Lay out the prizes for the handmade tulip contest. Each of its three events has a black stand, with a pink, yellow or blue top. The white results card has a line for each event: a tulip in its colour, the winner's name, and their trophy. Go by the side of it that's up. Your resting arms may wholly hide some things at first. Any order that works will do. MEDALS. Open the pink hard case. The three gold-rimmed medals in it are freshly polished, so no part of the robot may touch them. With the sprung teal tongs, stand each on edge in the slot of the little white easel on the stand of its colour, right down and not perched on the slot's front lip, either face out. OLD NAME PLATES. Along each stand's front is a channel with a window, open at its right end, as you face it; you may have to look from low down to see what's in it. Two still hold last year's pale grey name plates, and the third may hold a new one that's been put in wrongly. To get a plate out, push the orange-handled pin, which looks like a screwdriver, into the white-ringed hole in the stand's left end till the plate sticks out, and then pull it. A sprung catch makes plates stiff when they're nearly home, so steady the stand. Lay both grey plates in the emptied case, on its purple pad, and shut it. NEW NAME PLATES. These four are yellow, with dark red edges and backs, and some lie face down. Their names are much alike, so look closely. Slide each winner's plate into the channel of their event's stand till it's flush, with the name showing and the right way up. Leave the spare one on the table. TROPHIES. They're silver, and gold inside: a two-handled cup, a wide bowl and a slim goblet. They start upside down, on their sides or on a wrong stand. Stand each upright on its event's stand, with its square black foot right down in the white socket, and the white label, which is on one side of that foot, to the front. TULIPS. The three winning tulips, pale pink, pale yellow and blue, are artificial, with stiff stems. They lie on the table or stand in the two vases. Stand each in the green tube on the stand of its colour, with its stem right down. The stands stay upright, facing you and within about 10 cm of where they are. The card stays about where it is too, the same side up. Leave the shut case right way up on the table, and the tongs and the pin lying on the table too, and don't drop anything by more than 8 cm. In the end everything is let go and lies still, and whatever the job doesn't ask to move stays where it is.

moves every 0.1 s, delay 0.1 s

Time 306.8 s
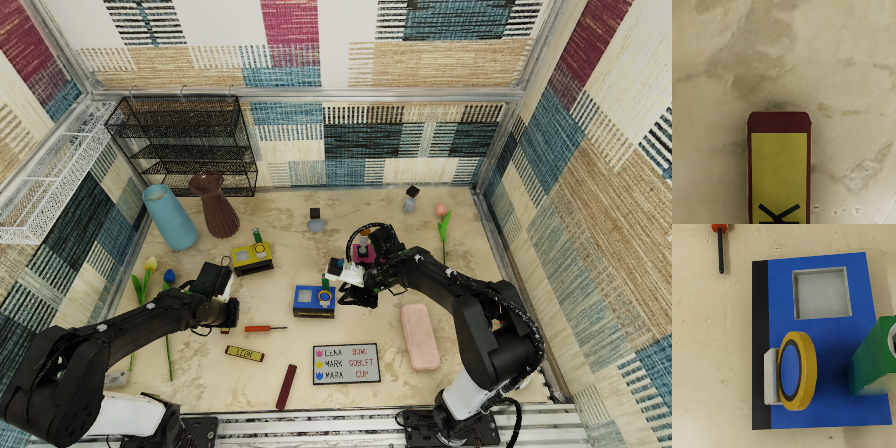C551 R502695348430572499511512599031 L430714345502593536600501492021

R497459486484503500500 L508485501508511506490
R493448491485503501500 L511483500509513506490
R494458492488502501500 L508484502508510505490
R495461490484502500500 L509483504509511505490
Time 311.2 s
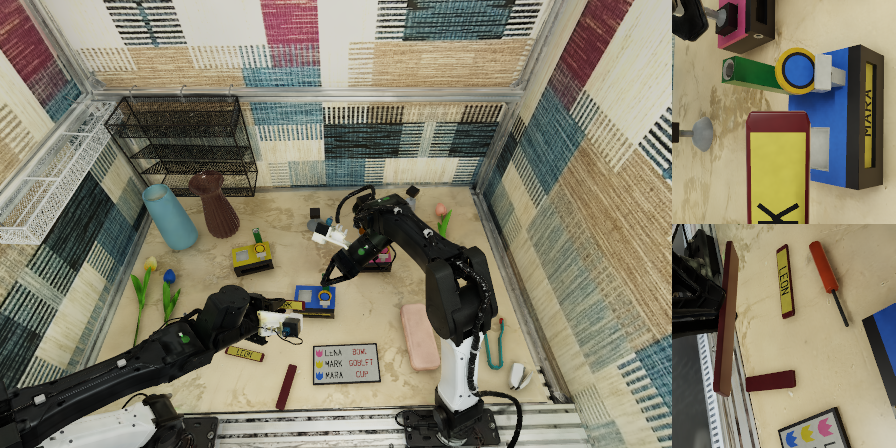C551 R493678348427558464525572564031 L469684338554558561500572431021

hold
L499502500
L499502500
L499502500
L499502500
L499502500
hold
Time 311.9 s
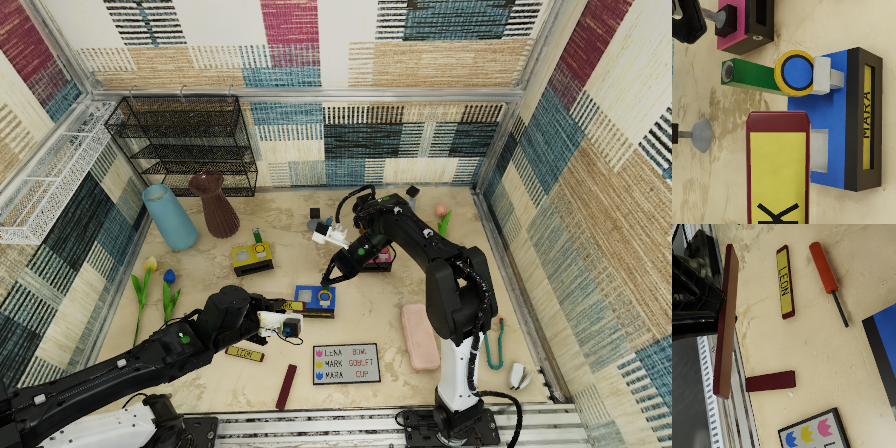C551 R493678348427558464525572565031 L470684337554558561501572431021

L499502500
R489499490500494495500
R479499480501488490500
R481501482500489490500
R485510482498490488500
R491519485496492484500
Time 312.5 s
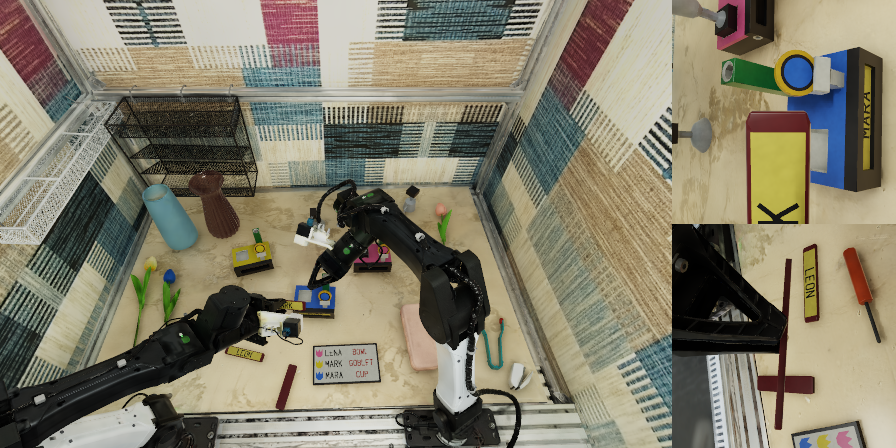C551 R485672342433561459518568571031 L470684337554558561501572431021

R496520492496495486500
R494520491497496488500
R496521490496497489500
R495523493497499491500
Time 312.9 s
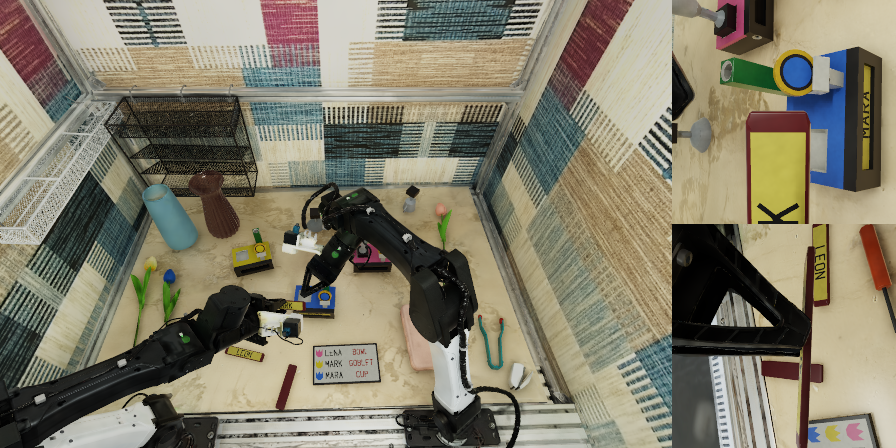C551 R482673339441566454519566572031 L470684337554558561501572431021

R494524495497500492500
R495525497497501494500
R497525500497502494500
R498525500497502495500
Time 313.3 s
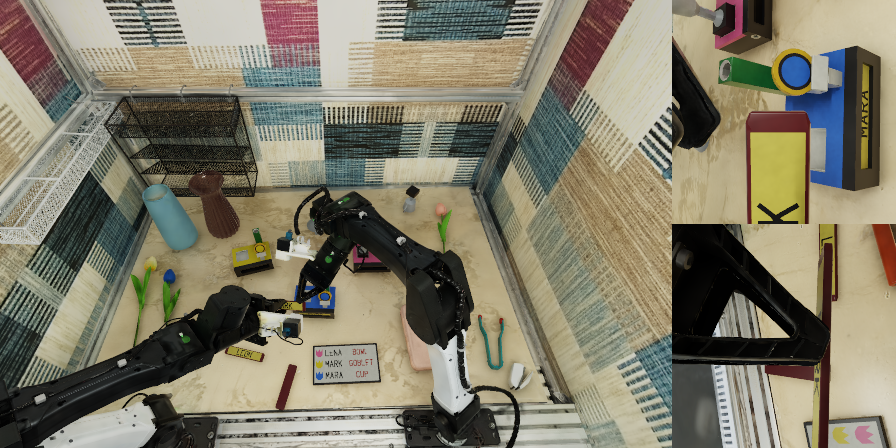C551 R480675336444568453519566572031 L470684337554558561501572430021

R497524500498502495500
R496524498498501495500
R496523498498501496500
R497521499499501496500
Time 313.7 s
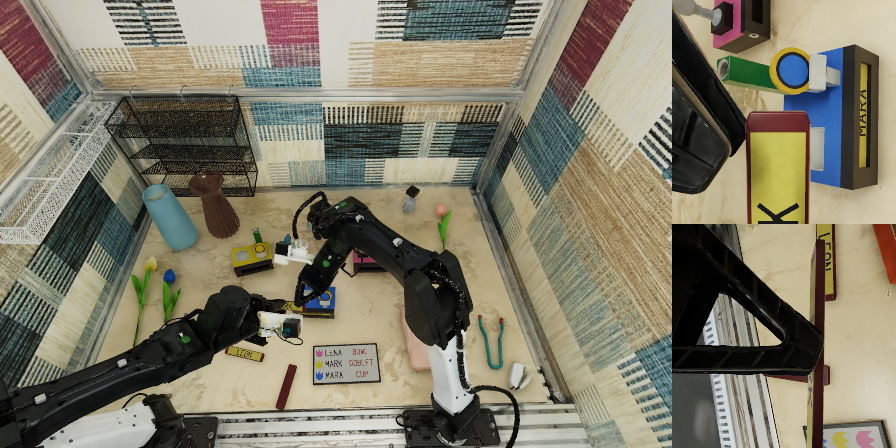C551 R479678335444568453520567572031 L469685337553559560500571430021

R499519500498501496500 L501498501
R500516500498501496500 L501496502
R500516500498501496500 L502495502
R500516500498501496500 L502495502
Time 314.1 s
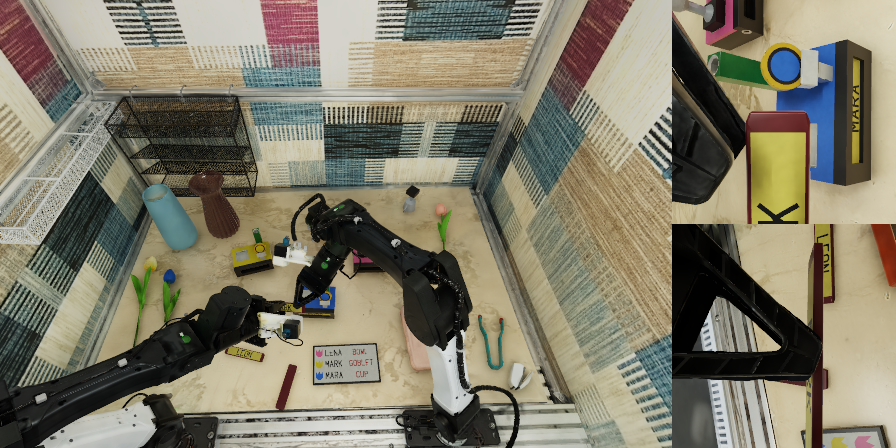C551 R478679335444568453520567572031 L469685337553560560499571429021

R500515500498501496468 L502495502
R501515500498501496468 L502495502
R499508496496501499488 L501496502
R498504494495500500500 L501496502
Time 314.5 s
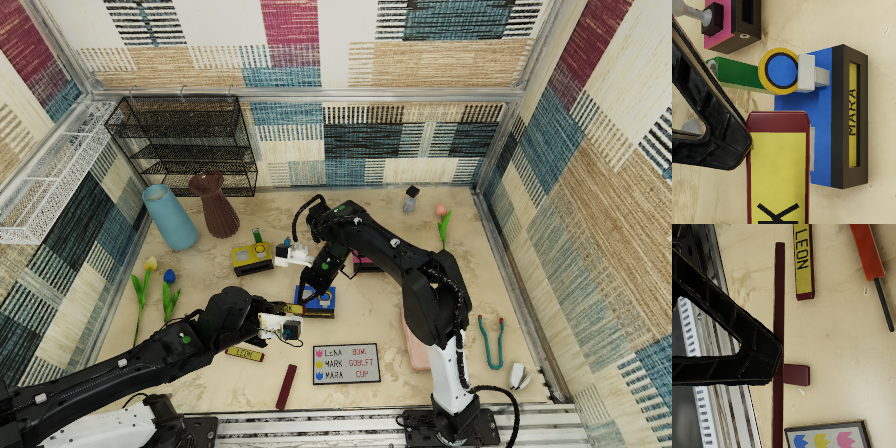C551 R479681337446571455523564573002 L469685336554560559499570429021

R498504494496500499500 L502495503
R499502495496500499500 L502494503503500498490
R499502495496500499498 L502494503503500498490
R499502495497500499498 L502494503503500498490
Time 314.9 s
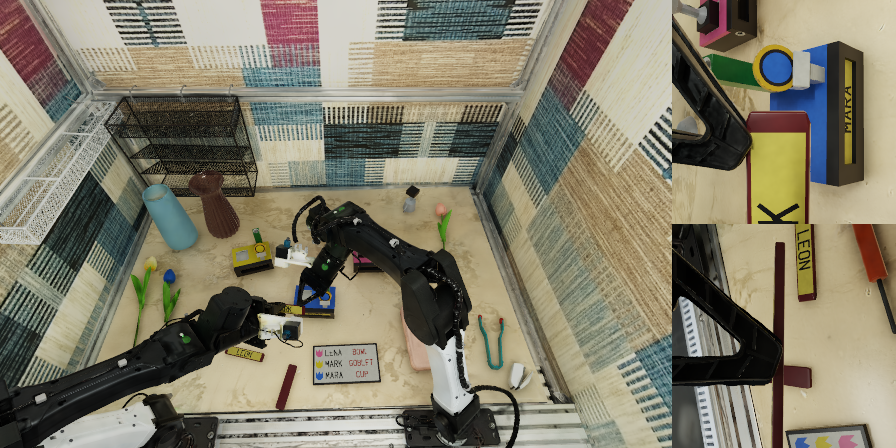C551 R479682336445570454522565573002 L469686336553561559498570428021

R499501495497500499498 L503493503503500498490
R500500496 L503493504503500498490
R500500496 L503492504503500498490
R500500496 L503492504503500498490
R500500496 L503492504503500498490
R500500496 L503493504503500498490
R500500496 L503492504503500498490
R500500496 L503493504503500498490
R500500496 L503493504503500498490
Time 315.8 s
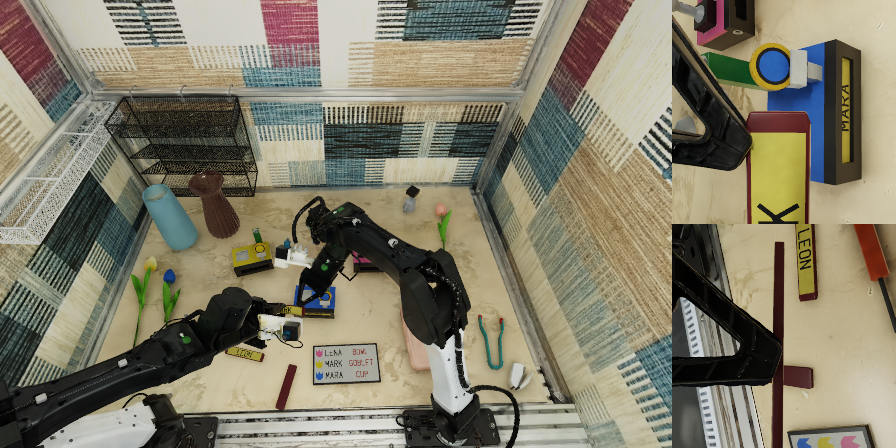C551 R479682336445570454523566572002 L469686336553561558498570428021

R500500496 L503493503503500497490
R500500496 L503493503503500497490
R500500496 L503493503502500497519
R500500496 L503493503502500497519
R500500496 L503493503502500497517
L501498500
hold
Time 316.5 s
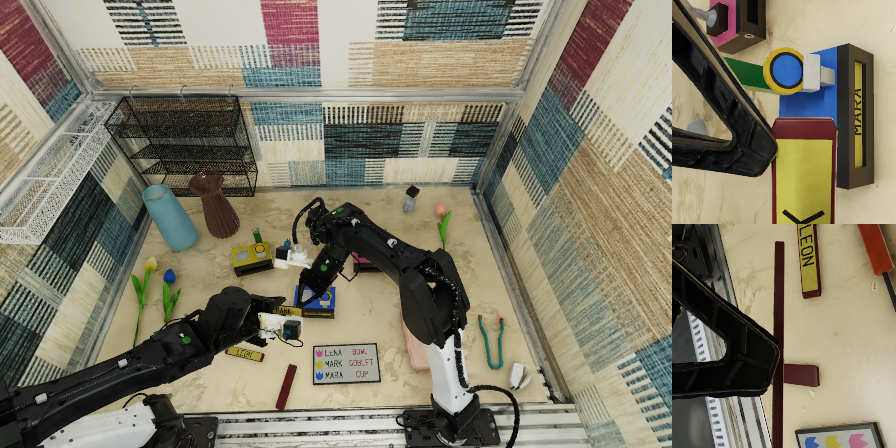C551 R479683336446569453525567569002 L469685337554559560499572430039

hold
L496494496500499499500
L491490492
L487486488
R502502501 L486485484
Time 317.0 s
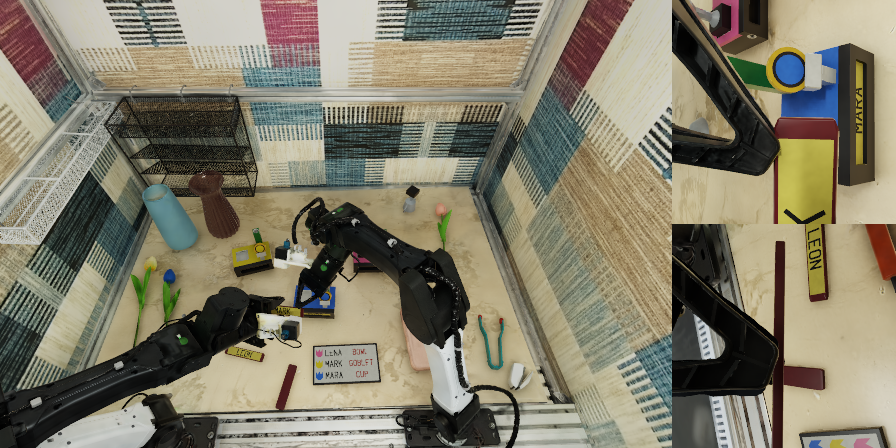C551 R478681335444567451522569569002 L468683336554559560499572431040

R505507511509498497498 L485477494495497497500
R510512521515497496498 L483470505492495494500
R512515531521496495498 L483461513488493492500
R515518530519497492498 L487465511492494493500
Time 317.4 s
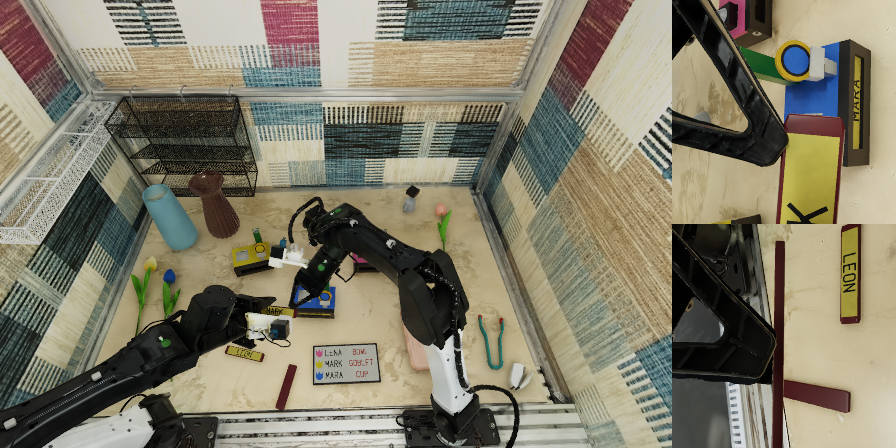C551 R474678334439561449513571569002 L464679335555560558502569427040

R521525536520498488498 L484467517493494491500
R522526542520498489498 L478482519489495492500
R516513553524498496498 L469520512476497498500
R512499550523499500498 L480543496471502503500
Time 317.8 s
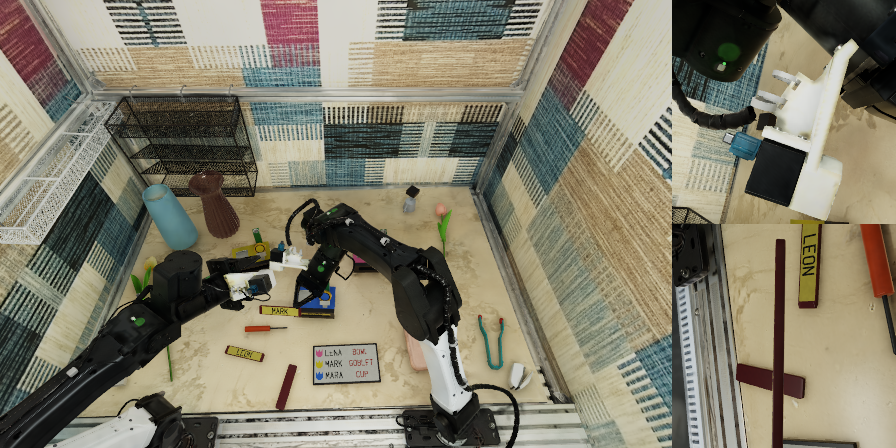C551 R476685337447570452513563577002 L459655349557541571525574437040

R512495556524499502498 L484552492469504502460
R513498561524499502498 L482554493468504501460
R512502567526498502498 L474556501467502499484
R514502558522500500498 L481555494469503500500
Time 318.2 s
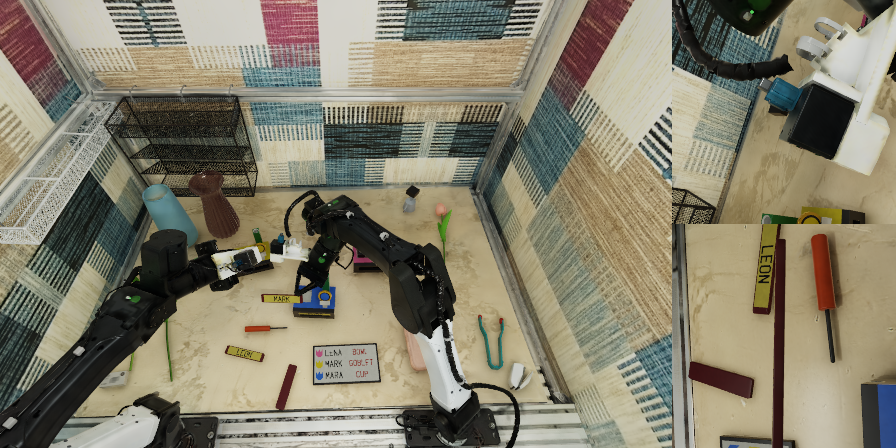C551 R477687348447575460507551586002 L449656360556544571532567433000

R514502558523500500498 L485556491469505498500
R514502561524499501498 L486556492469505496500
R513504569526498502498 L481558499469503495500
R514503561523500502498 L486554492471503496500
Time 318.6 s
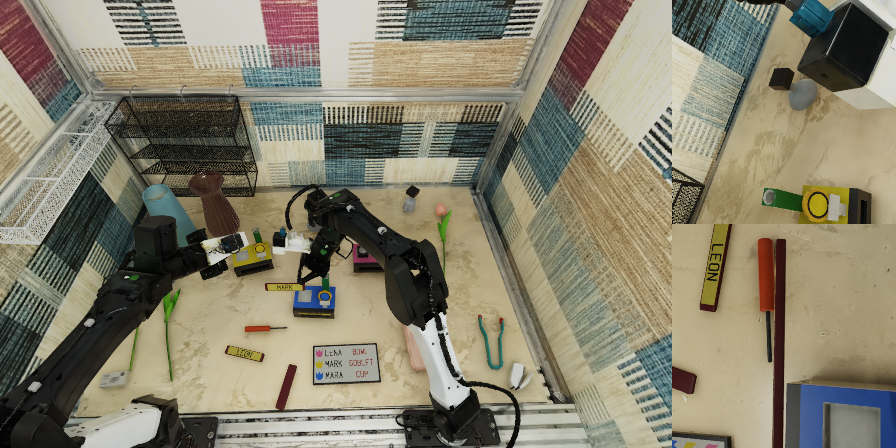C551 R477689356448578465502542591002 L443660366556547568536560429000

R515507560524500502498 L490553490472504494500
R514509559525499502498 L490553492473504493500
R513513565527499502498 L484557498472502491500
R513510560524500501498 L490554491472503492500
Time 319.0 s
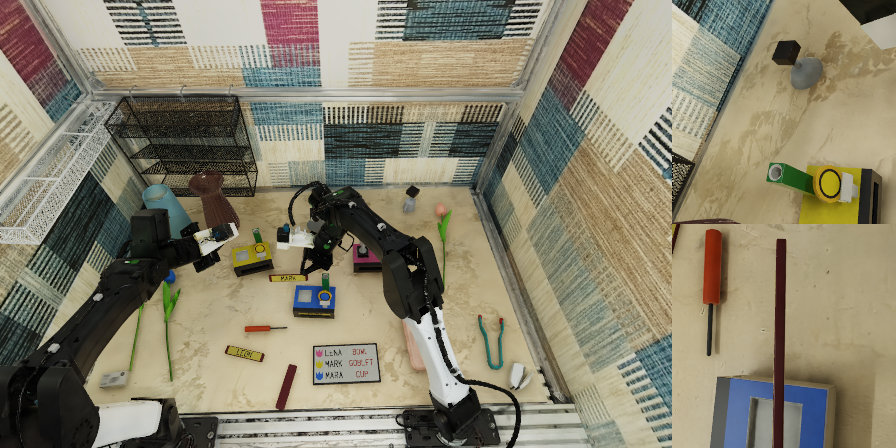C551 R478694365447580471497532595002 L436666374557549566540554426000

R513513558525501502498 L493554489472503491500
R512514557527500503498 L494553490473503490500
R512520557529499503498 L490559495472501489500
R513513553526501502498 L494556487472502490500
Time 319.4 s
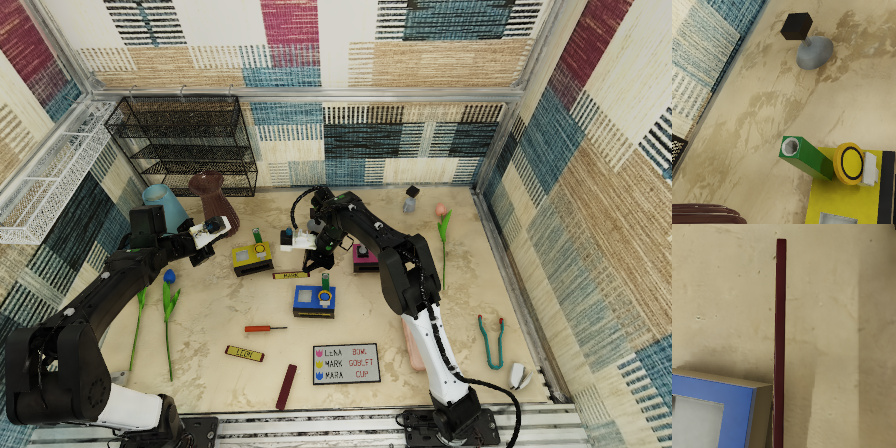C551 R478704372446582479490519598002 L429675383558550564545547424000

R513502549522503502498 L496557485472502489500
R512493545518505501498 L497556486473501488500
R513490540515505501498 L493561491472500487500
R514491537513506500498 L497557484472501488500
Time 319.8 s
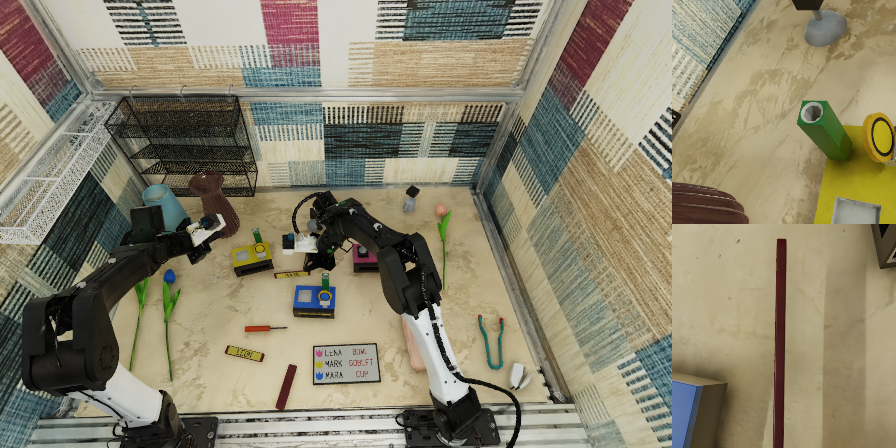C551 R478707375445582484488511599002 L424682388558551563548541423000

R515491536513506499498 L499559483471500487500
R515491535512506499498 L501559482472500486500
R513491530511506499498 L500564484471500485500
R507490522508504500498 L502561479471500486500
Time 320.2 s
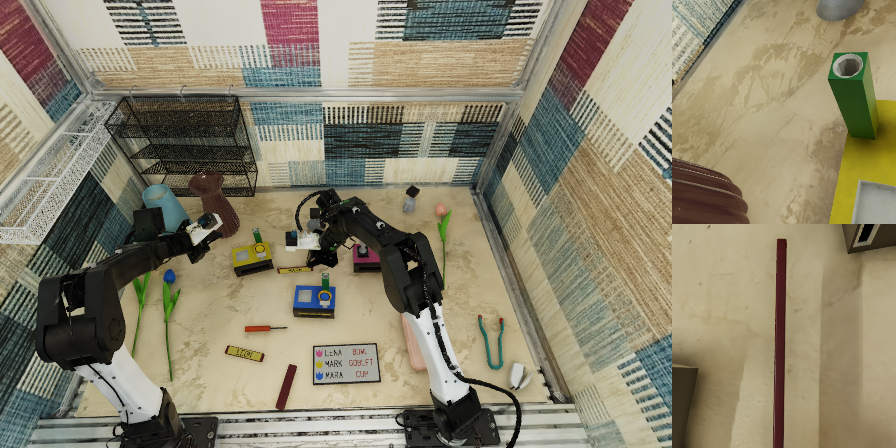C551 R481708380445583489490507599002 L420691394559551562552535422000

R501489512506502500498 L505557475471500486500
R498489505504500501498 L508550473473500486500
R497491501 L509549473473500486500
R497492499 L509550471473500486500
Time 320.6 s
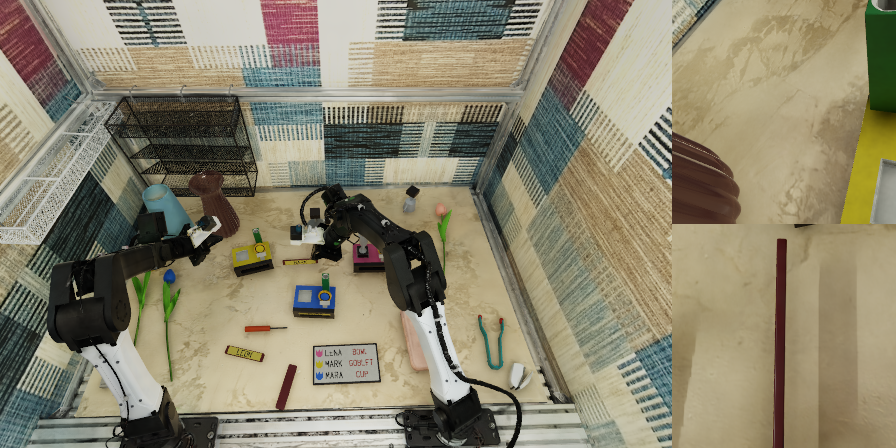C551 R483707385446584495494501600002 L417699397560551561555529422000

R497492499 L510548470473501487500
R498493499 L510544469474501488500
R498494498 L510542468474501488500
R498495497 L511542467474501488500
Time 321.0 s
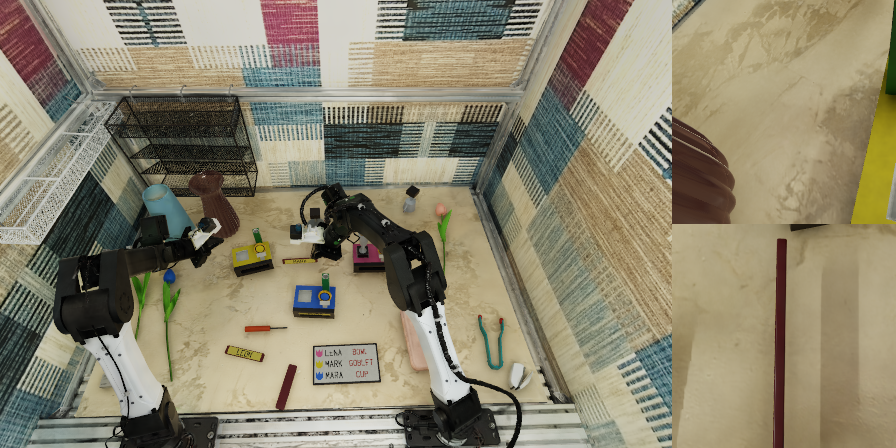C551 R483706385446584496494500600002 L416704399561551561557526422000

R498497497 L511543467473501488500
R499499497 L511544467473502488500
R500501498 L512541466473502488500
R501502498 L512538464474502489500
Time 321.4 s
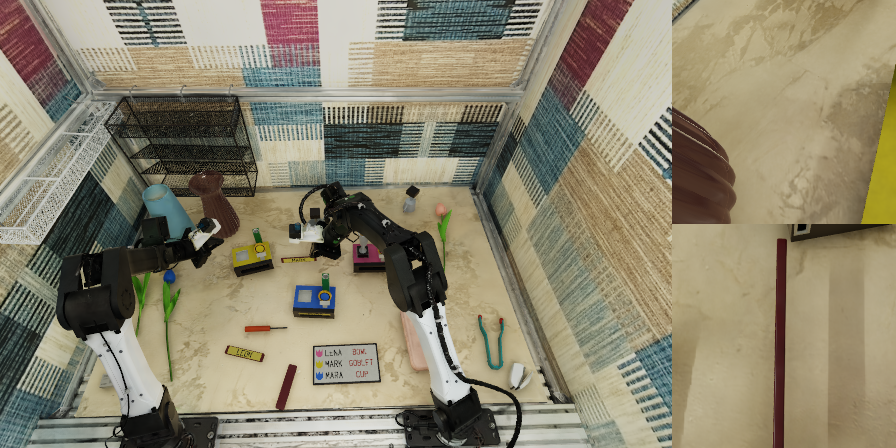C551 R482705385445583497493499600002 L415706400561550561558524422000

R501502498 L513536463474502489500
R501502498 L514536463474502489500
R501502499 L514536463474502489500
R501502498 L513536463474502489500
R501502499 L512534464475502490500
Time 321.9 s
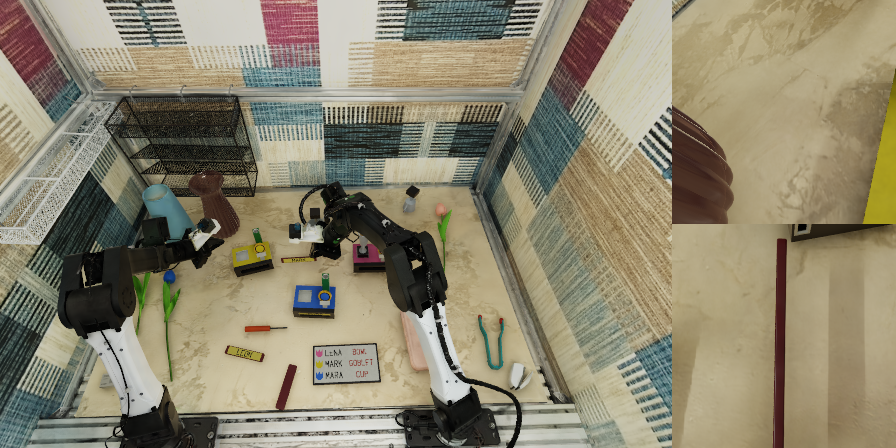C551 R482705385445584497493499600002 L416708399563550559558521421000

R500502499 L511530465476501492500
R500502499 L509524469479501494500
L508521472481500495500
L507519475483500496500
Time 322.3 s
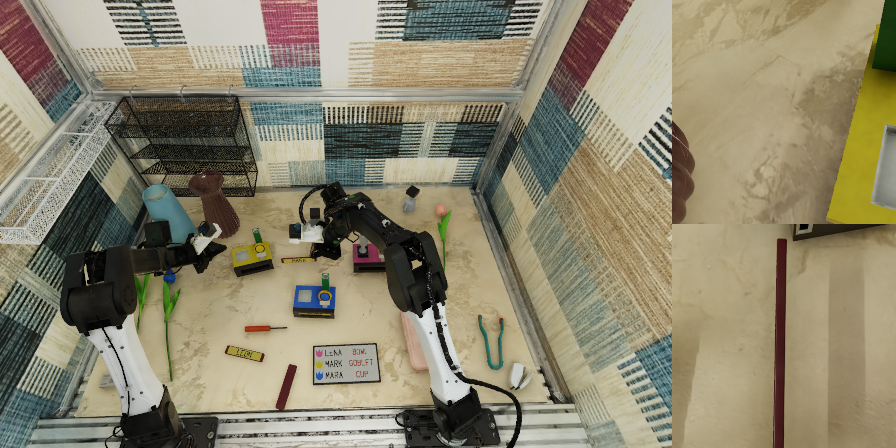C551 R482705385445584497493500600002 L417711397565552555557514419000

L506516478485500497500
L504512483488500497500
L503509486491500498500
L503507490493500499500
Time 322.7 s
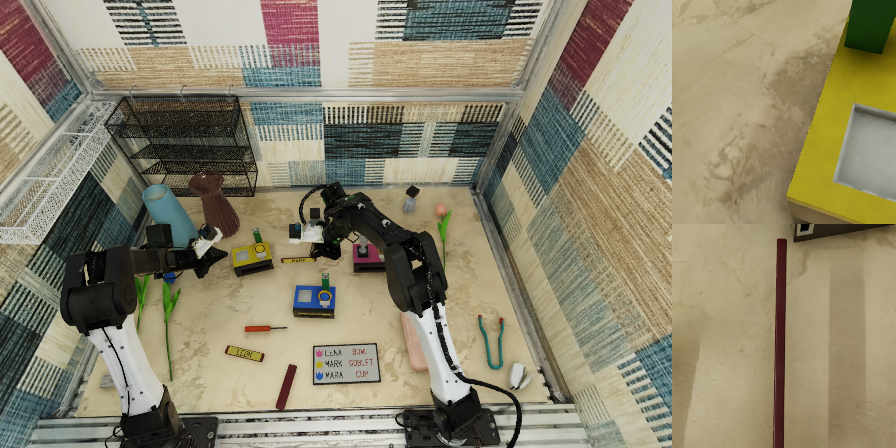C551 R482705384445583496493500600002 L418714393567555551558505419000

L502505493495500499500
L501502496
hold
hold
